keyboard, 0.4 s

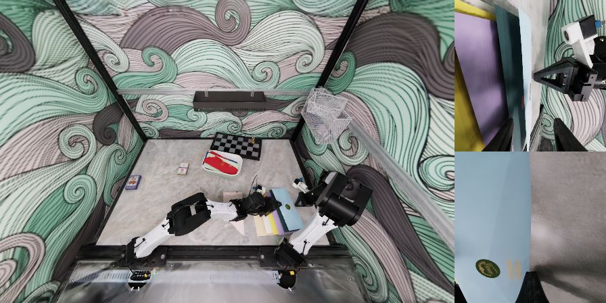R 380 787 290, -42 91 -6, 89 42 17, 0. L 258 755 270, 92 35 17, 34 -94 7, 44. Camera 801, 0 76 65, 100 0 0

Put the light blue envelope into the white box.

R> d1 L> d19 f7 w4 k1 q1 j2
